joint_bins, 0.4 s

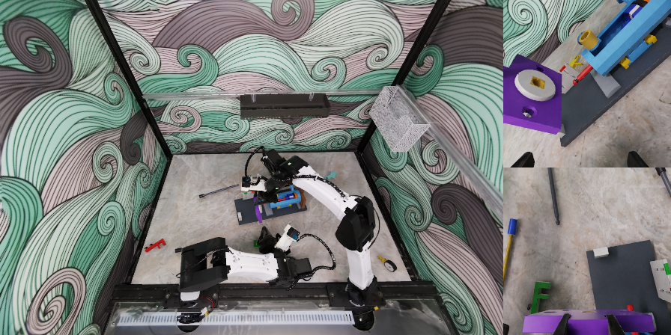R joints 39 118 113 -66 -31 -46, 306 56 192, -10 58 -81, 99 5 -9, 26. L joints -82 106 63 -40 -71 -40, 199 0 121, 94 9 -33, -15 -75 -64, 71. Camera -114 61 905, 64 1 -77, -1 -100 -2

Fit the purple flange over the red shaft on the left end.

121 141 115 148 117 111 0 125 120 106 158 128 115 187
